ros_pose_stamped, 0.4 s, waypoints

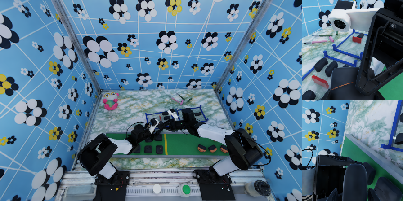R 275 -15 145, 11 93 -36, 23 -38 -90, 38. L 277 12 134, 55 -80 -23, -82 -57 0, 52. Camera -112 64 893, 63 0 -77, -1 -100 -1
right_pose: {position: {x: 0.2751, y: -0.0145, z: 0.1451}, orientation: {x: -0.822, y: -0.064, z: -0.111, w: 0.555}}
right_gripper: {position: 0.0382}
left_pose: {position: {x: 0.2765, y: 0.0119, z: 0.1342}, orientation: {x: 0.694, y: -0.364, z: 0.549, w: 0.291}}
left_gripper: {position: 0.0523}

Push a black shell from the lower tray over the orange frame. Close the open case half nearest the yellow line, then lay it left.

right_pose: {position: {x: 0.2912, y: -0.0458, z: 0.1549}, orientation: {x: -0.848, y: -0.025, z: -0.123, w: 0.514}}
right_gripper: {position: 0.0404}
left_pose: {position: {x: 0.2765, y: 0.0146, z: 0.1324}, orientation: {x: 0.697, y: -0.370, z: 0.542, w: 0.287}}
left_gripper: {position: 0.0381}
